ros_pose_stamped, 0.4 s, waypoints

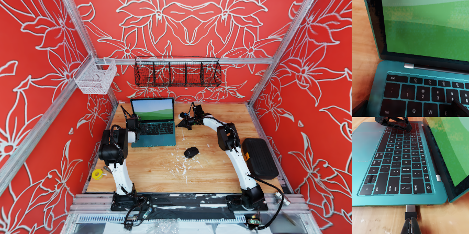R 504 44 16, -1 90 -44, 100 2 1, 0. L 480 332 20, 75 2 -66, 13 -98 12, 96. Camera -137 67 870, 65 0 -76, 0 -100 0
right_pose: {position: {x: 0.5035, y: 0.0442, z: 0.0156}, orientation: {x: -0.590, y: -0.609, z: -0.375, w: 0.375}}
right_gripper: {position: 0.0000}
left_pose: {position: {x: 0.4796, y: 0.3320, z: 0.0196}, orientation: {x: 0.907, y: 0.086, z: 0.412, w: 0.027}}
left_gripper: {position: 0.0964}

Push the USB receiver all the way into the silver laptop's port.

right_pose: {position: {x: 0.5031, y: 0.0483, z: 0.0133}, orientation: {x: -0.590, y: -0.609, z: -0.376, w: 0.375}}
left_pose: {position: {x: 0.4834, y: 0.3027, z: 0.0244}, orientation: {x: 0.907, y: 0.061, z: 0.411, w: 0.067}}
